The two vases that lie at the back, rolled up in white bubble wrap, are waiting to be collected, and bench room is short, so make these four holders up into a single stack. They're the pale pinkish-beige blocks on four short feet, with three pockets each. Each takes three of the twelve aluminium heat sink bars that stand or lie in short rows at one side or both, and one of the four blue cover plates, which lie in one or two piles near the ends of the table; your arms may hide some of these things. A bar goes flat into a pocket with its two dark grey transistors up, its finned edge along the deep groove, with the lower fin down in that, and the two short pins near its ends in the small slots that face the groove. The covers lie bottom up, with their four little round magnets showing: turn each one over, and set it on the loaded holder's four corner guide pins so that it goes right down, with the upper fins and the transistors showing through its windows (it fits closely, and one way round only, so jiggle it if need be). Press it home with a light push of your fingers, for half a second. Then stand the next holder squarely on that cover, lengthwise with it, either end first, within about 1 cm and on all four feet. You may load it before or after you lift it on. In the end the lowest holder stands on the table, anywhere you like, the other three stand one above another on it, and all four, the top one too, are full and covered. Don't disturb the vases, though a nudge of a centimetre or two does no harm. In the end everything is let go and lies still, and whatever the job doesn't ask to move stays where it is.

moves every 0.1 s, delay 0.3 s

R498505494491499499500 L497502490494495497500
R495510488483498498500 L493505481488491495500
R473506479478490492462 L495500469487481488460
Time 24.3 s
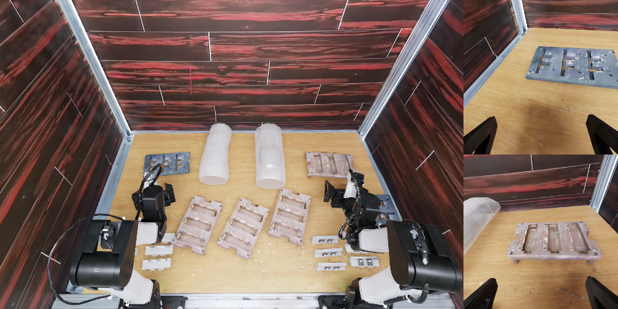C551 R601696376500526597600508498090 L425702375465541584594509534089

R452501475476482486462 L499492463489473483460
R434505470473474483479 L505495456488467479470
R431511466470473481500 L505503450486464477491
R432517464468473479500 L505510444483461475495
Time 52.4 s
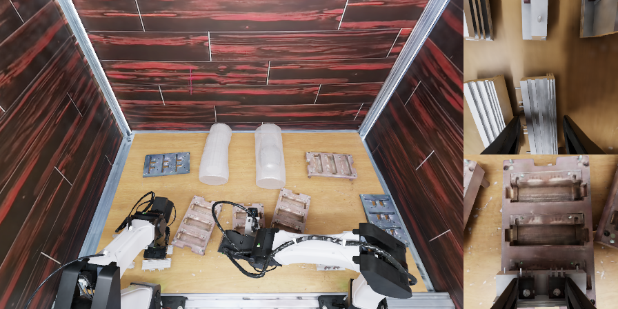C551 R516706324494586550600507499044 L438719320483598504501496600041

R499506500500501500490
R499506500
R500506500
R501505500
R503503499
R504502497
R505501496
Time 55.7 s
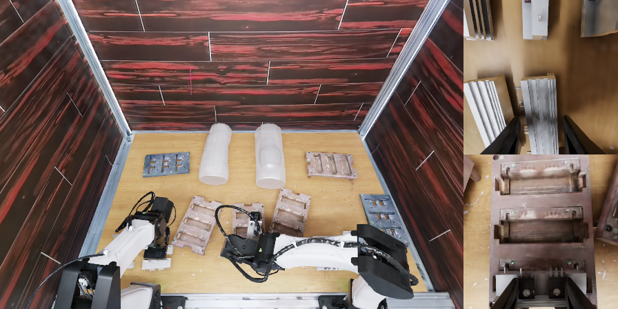C551 R517709322494586551600508499044 L438719320483598504502496600041

R500509500
R500508500
R500507500
R501506500
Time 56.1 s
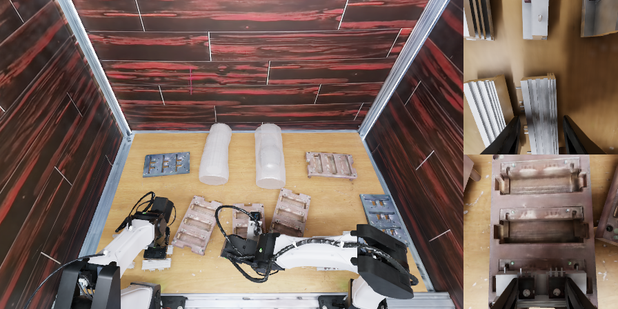C551 R517710322494586551600508499044 L438719320483598504502496600041

R501506500
R500503500499500499519
R500501500500500499519
R500499500500500499518 L500500500500500500460
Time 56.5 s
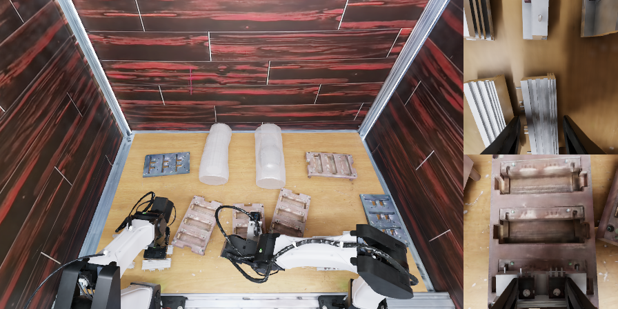C551 R517710322494586551600508499044 L438719320483598504502496600041

R502497499 L500500500500500500460
R502489500 L500500499500500500473
R501480500500500499500 L500500500500500500472
R501481500 L500500500500500500472
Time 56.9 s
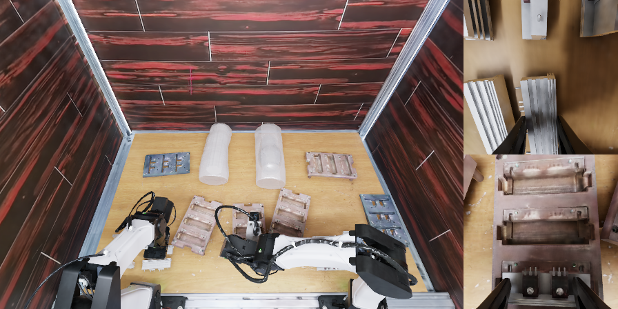C551 R516710323493586551600509499062 L438719320483598504502496600028

R500483501500500500500
R499478499499499501500 L499486492496500501490
R497471497498498501500 L498473485493500501490
R494462501494499509500 L498459488494499501490
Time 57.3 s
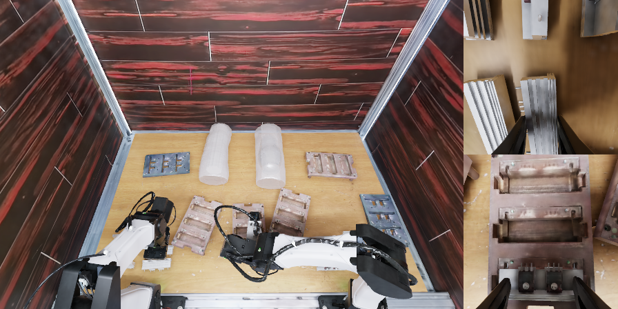C551 R518709322496587550600506499062 L438719320483598504502496600028

R493456504491500516500 L499450496
R497454510487501523500 L502449505504501499490
R498454513485501527500 L505450510507502499490
R499457514484501530500 L521453519519511496490
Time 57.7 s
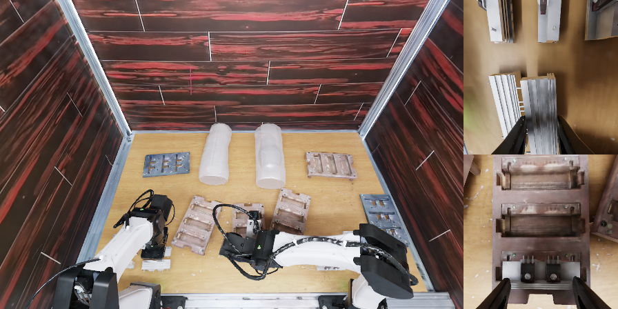C551 R517706321495589545600507499062 L438712318482598499502501600028

R498461512484501531500 L537455528529520493490
R499465511484500531500 L550458531537528491490
R499466511484500531500 L555458536542531490490
R498464512485500531500 L559458537544533489490
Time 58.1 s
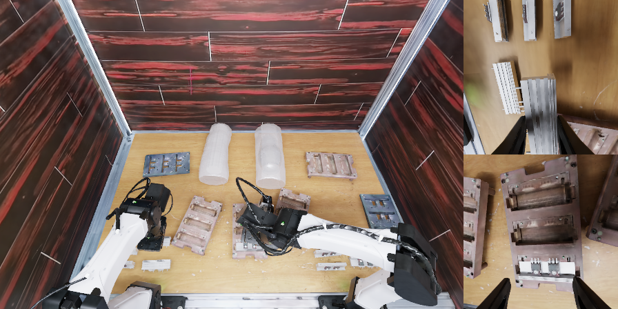C551 R520696327476592532595529488062 L441698322485598511508490599028

R498461512485500532500 L561458537544533489490
R498459513486500533500 L563452537546533488490
R499458513487500533500 L566446537548534486490
R499457514488500533500 L567439535551534484490
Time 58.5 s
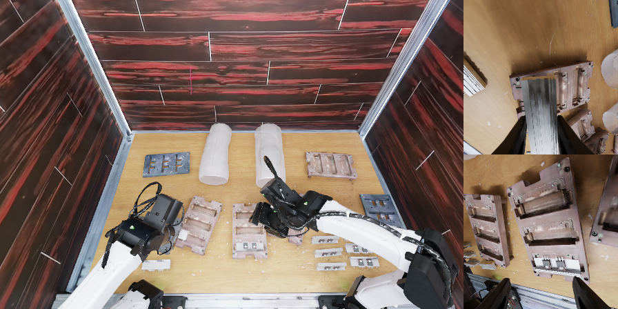C551 R524691333455588518583548472062 L458689327505589546538456581028

R500456514488501534500 L569432532552536482490
R500455515488502534500 L569426527554537481490
R501456517488502533500 L569421523555537480490
R500458519487502532500 L564422518555536480490
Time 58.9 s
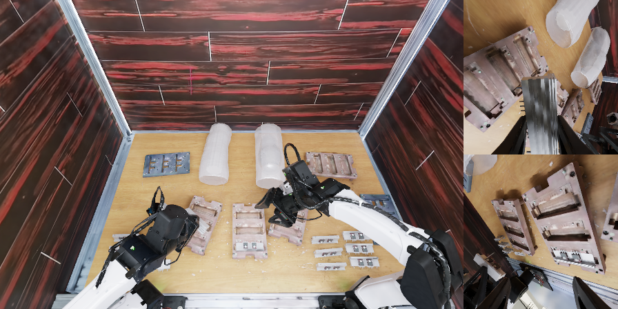C551 R527684339434575508565562456062 L474683333534566567554428543028

R500459521487503532500 L560423514554534480490
R498460522489504530500 L554426510553533480490
R497461522491505528500 L549426507552531479490
R488470512494503521500 L545433505550530480490
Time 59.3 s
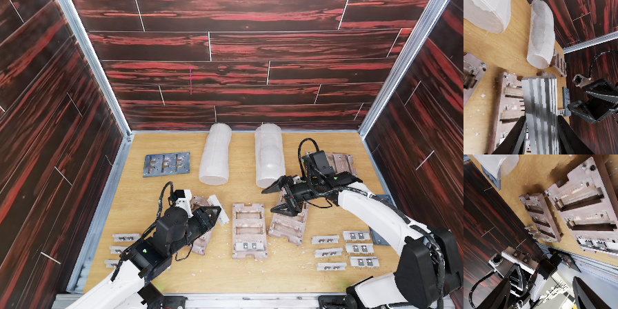C551 R530676346416554505541569440062 L492677339564537568552415497028

R480478504498501514500 L543439504548530481490
R477482496501498509500 L538453507540525484490
R477484492503496506500 L533462511533520487490
R485485495504497505500 L521451506529513487490
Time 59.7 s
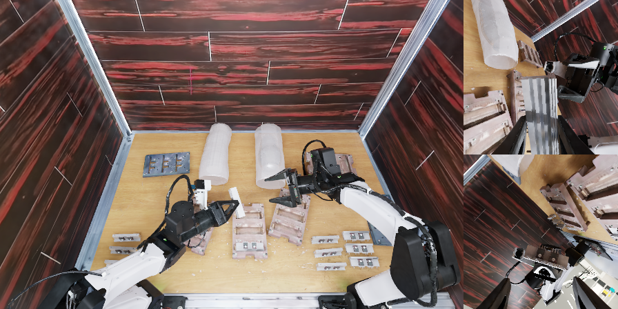C551 R530672353407536507521566428062 L506676344583515554539416463028

R493486499505499504500 L511444502527508487490
R497487501505500503500 L504447497523505488490
R497487501506500503500 L502454498519503490490
R497487501506499503500 L501460499517502491490
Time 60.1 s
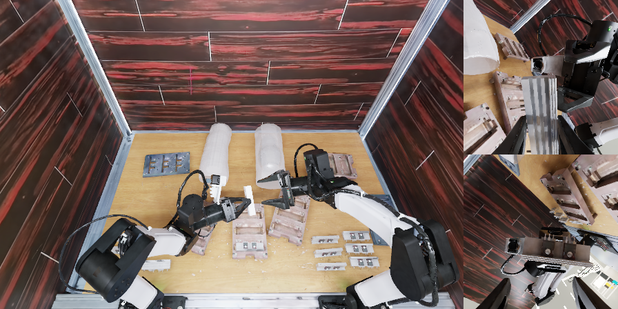C551 R524671350405533503520565426062 L515679348591505540528419448028

R498487501506499502500 L501462500516502492490
R498488501506499502500 L500465500514501492490
R498489500505499502500 L500472500511501494490
R499489500505499502500 L499481498508500495490
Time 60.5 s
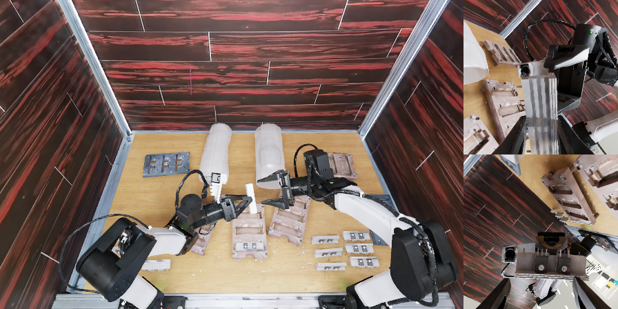C551 R524671351405532504519565426062 L516674348592499538523423441028

R499490500504499501500 L499488499505500497490
R500492500 L499492499503500498490
R500495500 L499497499
R500497500
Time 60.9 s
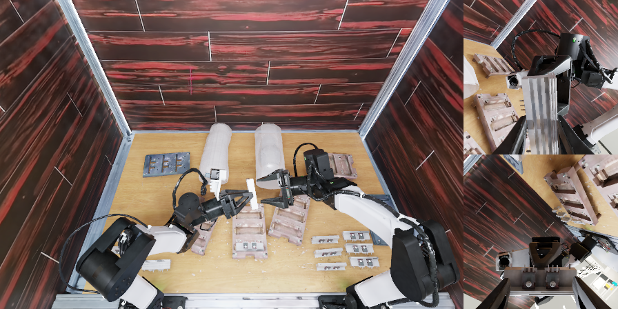C551 R524669351405531504518567428062 L516668348593491536519427434028

hold
L500502501
L500502501
R500502499 L500503501
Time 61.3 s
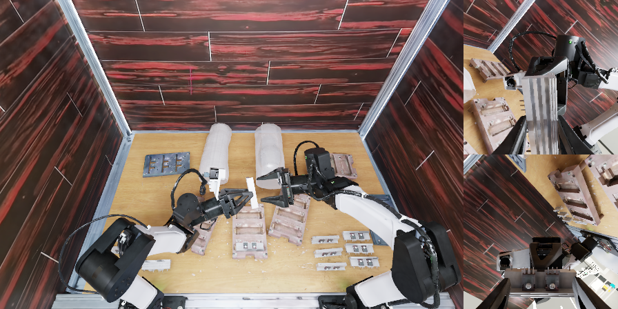C551 R523668351405530505518569430062 L516666348593488536518429432028

L500502500
L500502500
L500502500
L500502500
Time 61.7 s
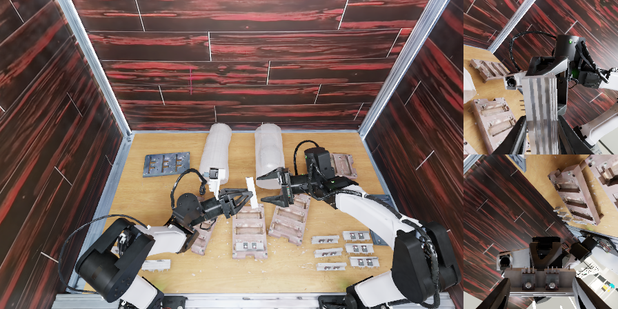C551 R523667351405530505518569430062 L516666348593488536518429432028

L500502500
L500502500
L500502500
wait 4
R496498497
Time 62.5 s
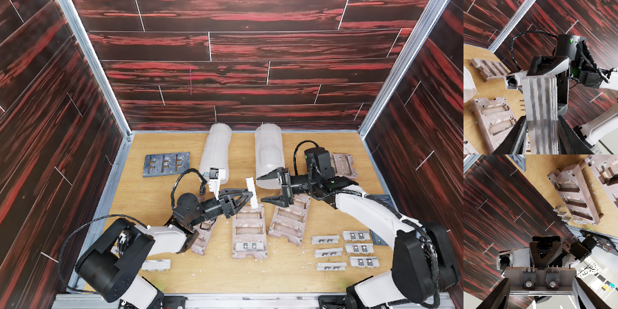C551 R523667351405530504519569430062 L516666348593489536518429432028

R493496495
R493496495
R493496498
R494496500501503500500
R493496501501503500500
R492497502502503500500
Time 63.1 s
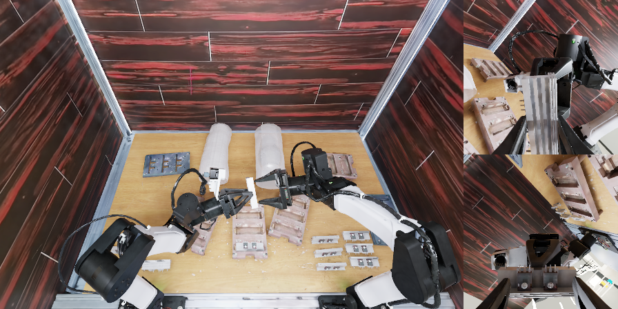C551 R521667349405530502520568429062 L516666348593489536518429432028

R492498502502504500500
R494498503502504500500
R497499503501503500500
R499500502
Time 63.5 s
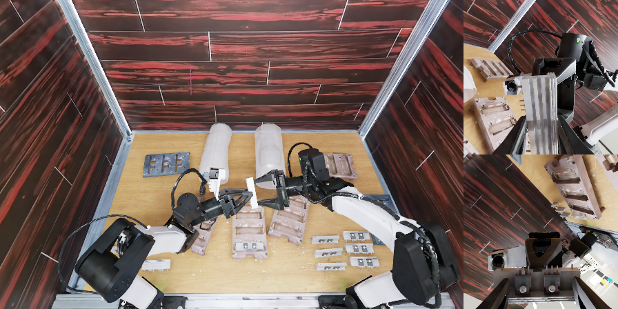C551 R519667348405530501520568429062 L516666348593489536518429432028

hold
hold
hold
hold
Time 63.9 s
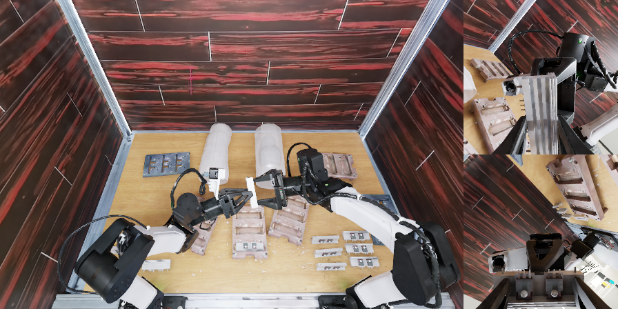C551 R518667348405530503520568429062 L516666348592489536518429432028

hold
hold
L501502500
hold
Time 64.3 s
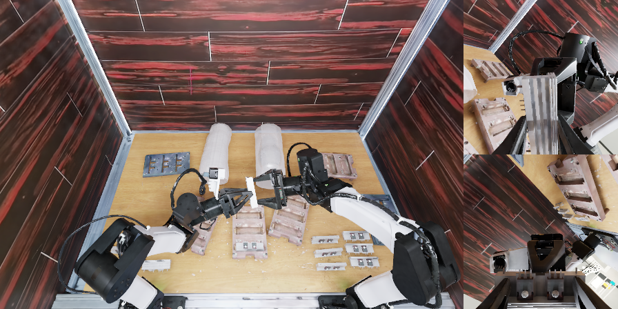C551 R518666348405530503519568429062 L516666348592489537518429432028

hold
hold
hold
hold
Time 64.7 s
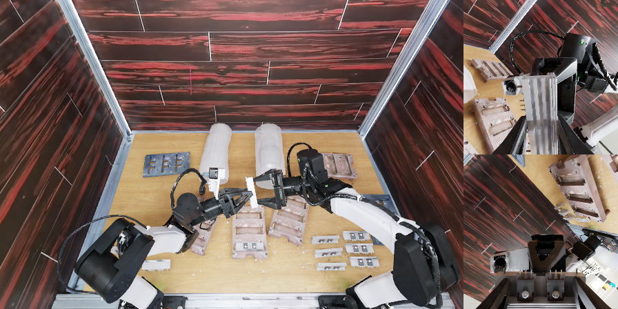C551 R517666348405530504518569430062 L516666348592489537518429432028

R500500500500500500460
R500500500500500500460
R500501499500500500460
R500500499500500500460
R500500499500500500460
R500500499500500500460
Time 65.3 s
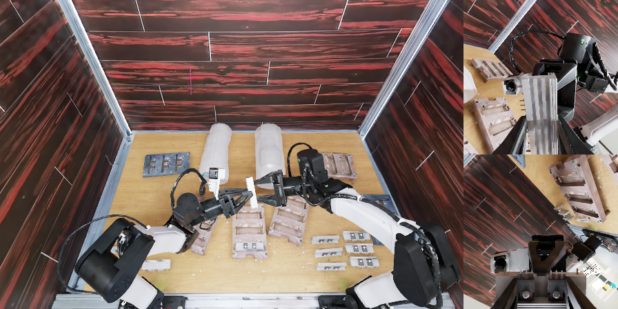C551 R518666349405530505518569430044 L516666348592489536518429432028

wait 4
L500500500500499500514
L500500500500499500514
L499500501500499500512
hold
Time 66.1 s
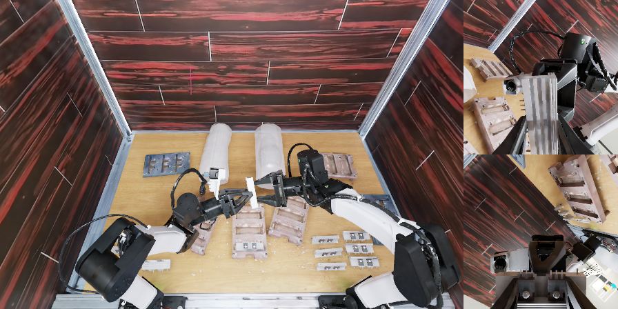C551 R518667348405530505518569430044 L516666348593489536518429432028

R500498501
R500498501
R500498501 L498500499
R500498501 L496500499
R501498501 L489500496
R500498501 L483500494
R500498501 L474499491
L471496487
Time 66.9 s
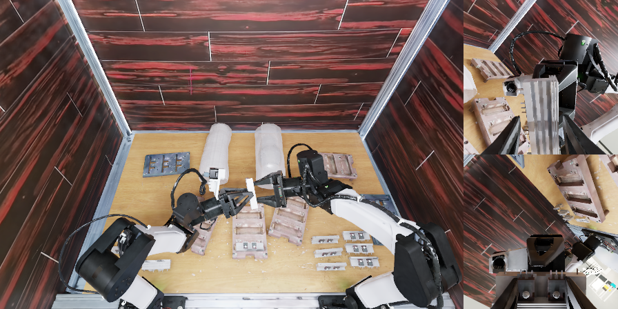C551 R517667348405530505518568429044 L516666348592489537518428433041

R505517499508498485490 L475501492490498503500
R511536496515497469490 L481507497479494507500
R510541496524494457490 L475520492470485510500
R510545495529491450490 L465534489464476512500
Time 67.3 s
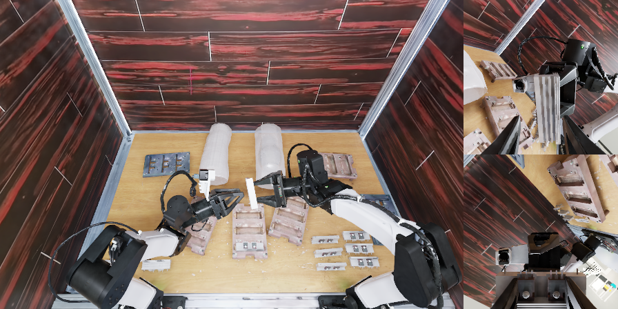C551 R518667348405531505519568430044 L508666348591489540521428433041

R510546496530491447490 L455548484461470513500
R512547499530492446490 L450562481457468514500
R514546501530493446490 L446571478454466515500
R514542503531493446490 L442572475454464515500
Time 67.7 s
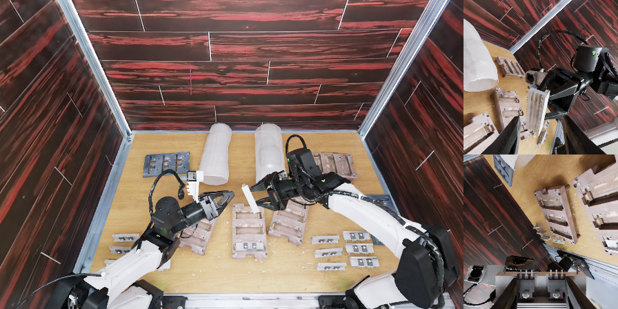C551 R517672346420559511546573449044 L499663344584500554532420450041

R512537505532494448490 L440566471454463514500
R509533505533494449490 L438555468457462513500
R505536503530494454490 L439547467459462512500
R502538501528493458490 L440544465460463512500
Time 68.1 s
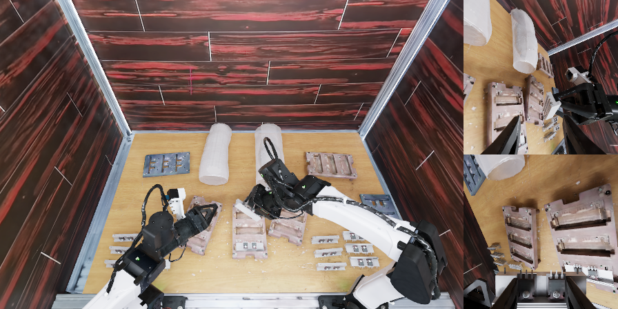C551 R516682342451584525581554476044 L485674337564529571549413491041

R504536502520495470490 L441543464460463512500
R506532503513497479490 L442540464460464512500
R510527506508500487490 L444540464460465512500
R510527507506501491490 L445539463460466512500
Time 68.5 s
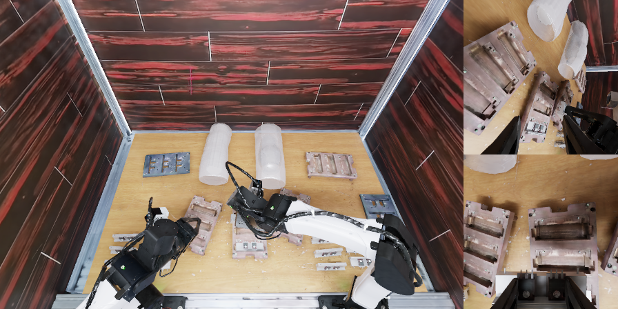C551 R512693338481588543597522497044 L472684328537560571551423538041

R512528505504501491490 L445537465462466512500
R512526504502501491490 L448534465463467511500
R509520504502501492490 L453533468466469509500
R508516504502501492490 L457532470468471507500
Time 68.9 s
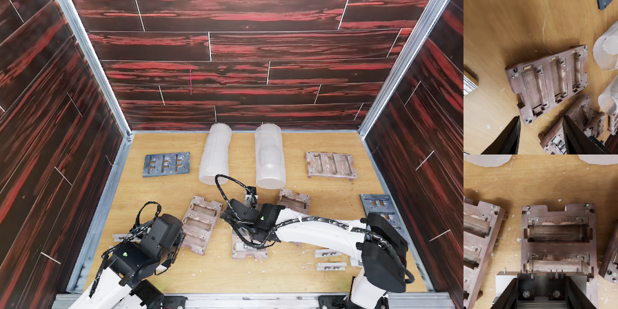C551 R513699337488587549599514500044 L457695321508586551538450578041

R509514504503501493490 L469529475476479505500
R509514504503501493490 L479528478481486503500
R509514504502501493490 L491523480487494501500
R509513503502500493490 L495518482491497501500
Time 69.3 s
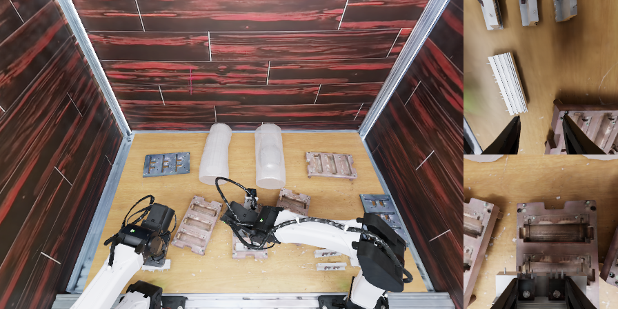C551 R513701337489587548599513500044 L442705315486597520510481598041

R508511502502500493490 L498511484494498500500
R506508501501500495490 L498507485494499500500
R503503501501500497490 L498505486494499500500
L498504486494499500500
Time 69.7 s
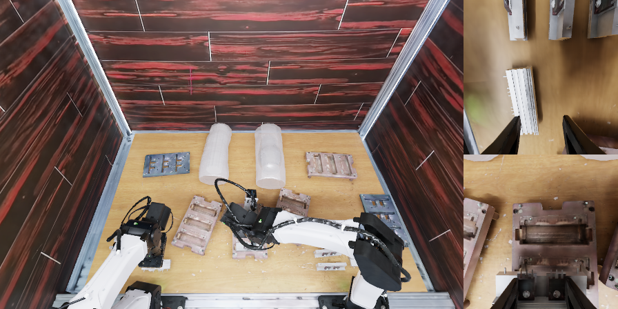C551 R514703338491586549599510500044 L438711313483598509502491600041

L498504485494499501500
L498504485494499501500
L498503486494499501500
L498502488495499500500
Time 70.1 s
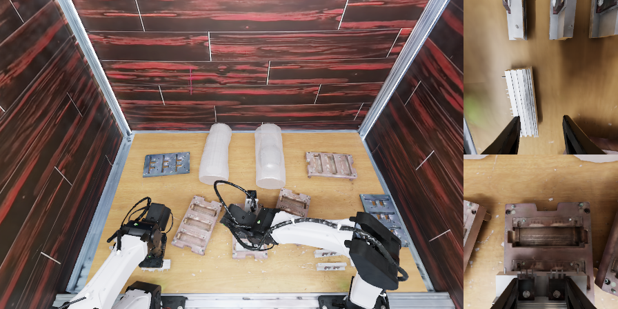C551 R516704338494586551600507500044 L438712313483598509502491600041

L499501492497499500500
L500500495
hold
hold
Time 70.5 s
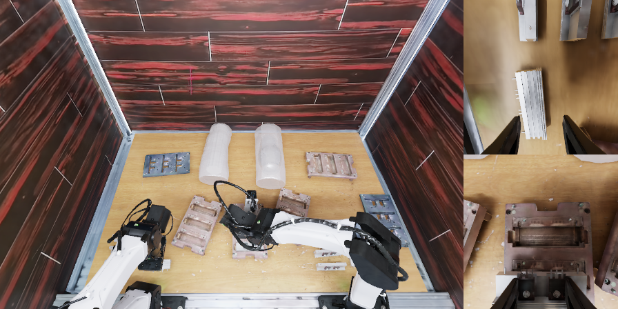C551 R515704338494586551600507500044 L438712310483598505502495600041

hold
hold
hold
hold
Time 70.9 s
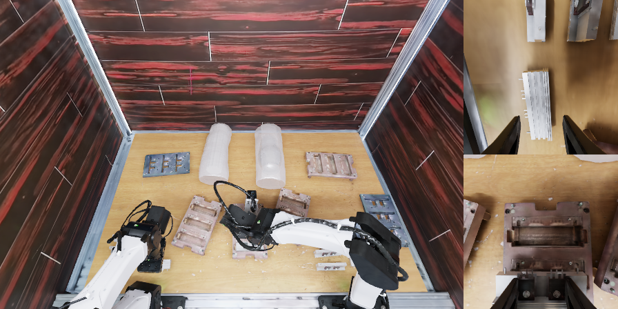C551 R516704338495586551600506500044 L438713309483598503501497600041

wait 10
R499503500 L500506500
R499507501500499500490 L500511499
R499507501 L500512498
R499508501 L500513497
R499507501 L500513499
R499506501 L500511500
R499506501 L500511499
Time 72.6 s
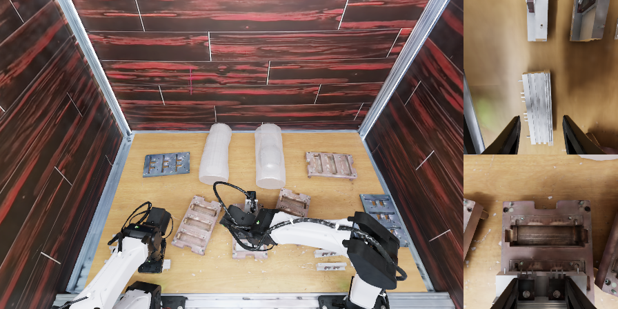C551 R516706338495586550600505500044 L438715309483598504501496600041

R500506501 L500511500
R500505501 L500509499
R501504499 L500507498
R502503498 L499505498
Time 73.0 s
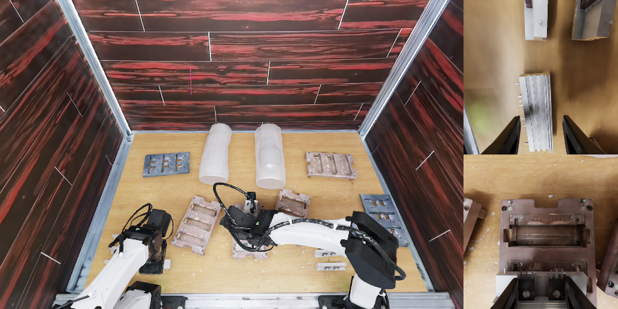C551 R516707338495586550600505500044 L438717309483598505501495600041

R504503497 L499505497
R504501497 L499504497
R504500497 L500504497
R504500497 L500503497
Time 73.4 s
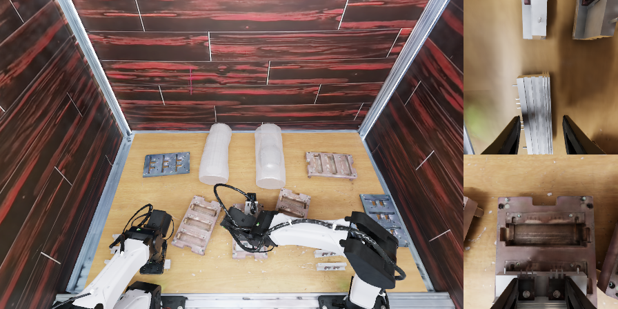C551 R516708338495586550600505501044 L438718309483598505500495600041

R503500497 L500502498
R503499498
R504500497
R503499498
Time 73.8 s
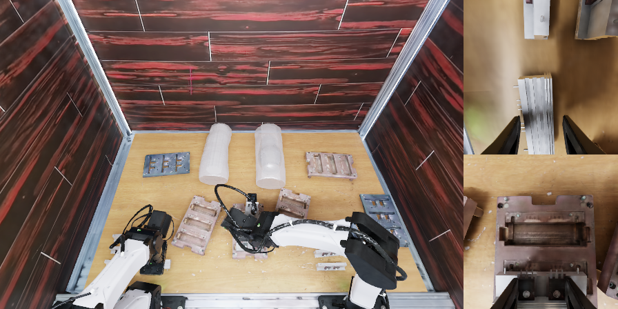C551 R516708338495586551600506501044 L438719309483598505500495600041

R503499498
R503499498
R503499498
R502499499
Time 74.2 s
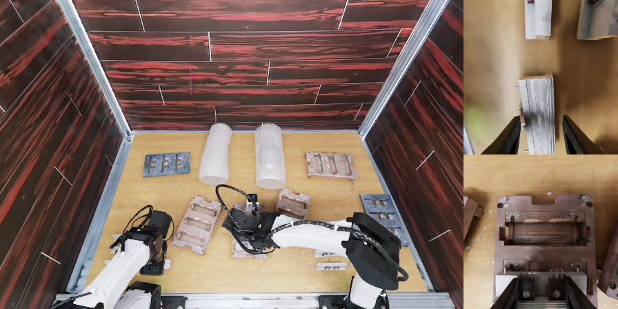C551 R517708338494586551600507501044 L438719309483598504500496600041

hold
hold
hold
hold
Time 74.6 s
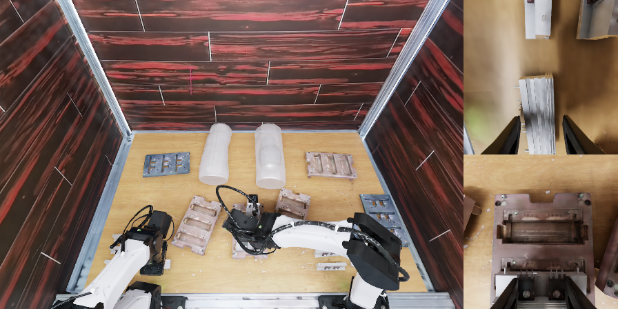C551 R517708337494586551600506501044 L438719309483598504500496600041

hold
R499498501
R499498501
R499498501
R499498501
R499498501
R499498501
R499498501
R499498501
R499498501
R499498500
R499502501
R500505502
R501507503
R501510502
R500513501
R500514501
R500513501
R500512501
R500511501
R500511501
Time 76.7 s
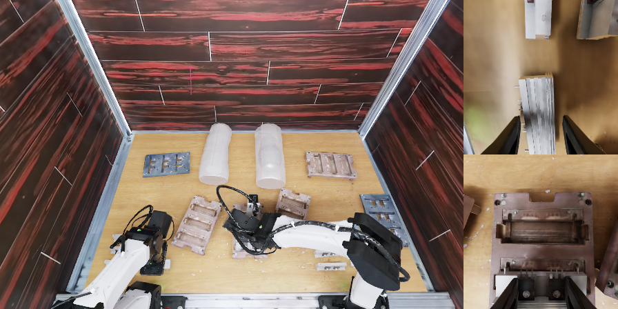C551 R517709337494586550600506501044 L438719309483598504500496600041

R500510501
R500508501
R500507500
R500506500
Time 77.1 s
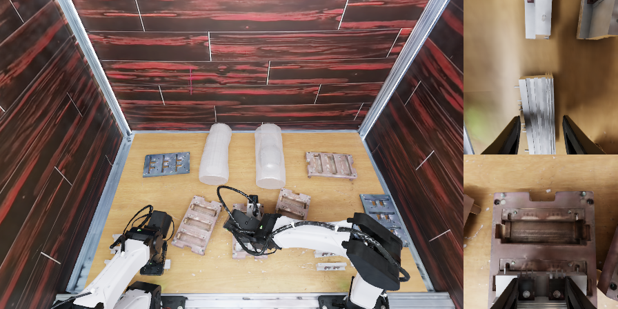C551 R517710337493586551600507502044 L438719309483598504500496600041

R500506500
R500503500500500499519 L499500500500500500460
R500501500500500499519 L499500500500500500460
R500500500500500499518 L500500501500501500473
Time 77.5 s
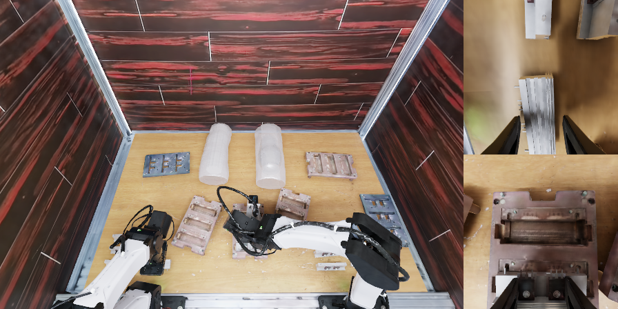C551 R517710337493586551600507502044 L438719309483598504500496600041

R502497499 L500500500500501500473
R501488499 L500500500500500500473
R501480500500501500500
R501480499499501499500 L498488494497500501490
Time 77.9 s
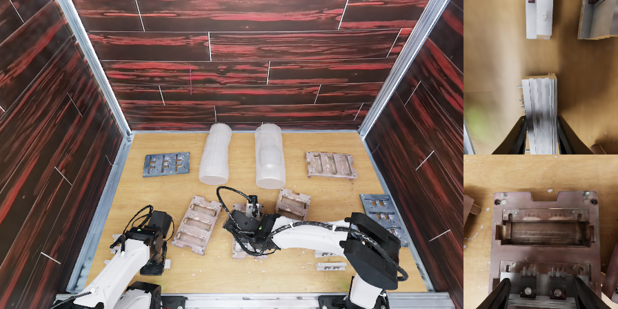C551 R517711337493586551600507502062 L438719309483598504500496600028

R501482500 L498474487494500501490
R500478496497499501500 L505456499501503500490
R499473491494498502500 L512444514511507498490
R498461497489499512500 L528443529523516495490
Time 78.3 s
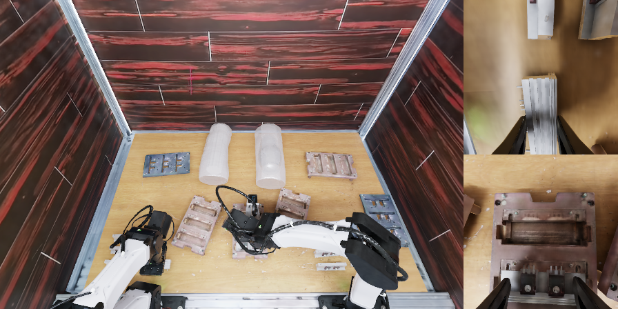C551 R517709337494586550600506502062 L438718308483598503500497600028

R498452503484501522500 L540447537530523493490
R503448510481504530500 L549453540534528492490
R503450511479504533500 L553454544538529491490
R502454509478503535500 L557451548541530489490
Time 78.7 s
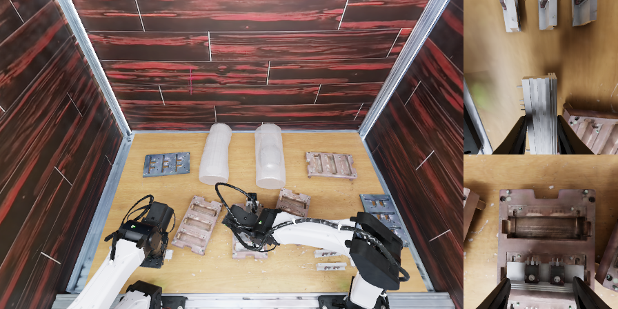C551 R517705337491590544600510501062 L444702314488597519513483598028

R501457508477502535500 L560447550543532488490
R500455508477502536500 L562444549545533487490
R499451509478502537500 L563442546546534487490
R500448509479503538500 L565437543548535486490
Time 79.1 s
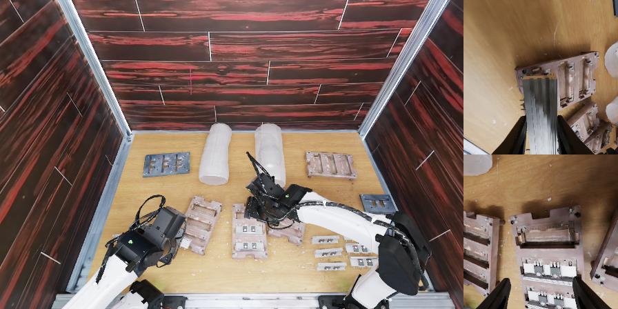C551 R521695344468590528592537485062 L460691323509587549540451578028

R501447509479503538500 L568430540550536484490
R501447511479504538500 L567426537551536483490
R501447513479504538500 L564424535552536482490
R501449516478504538500 L558428532551534483490
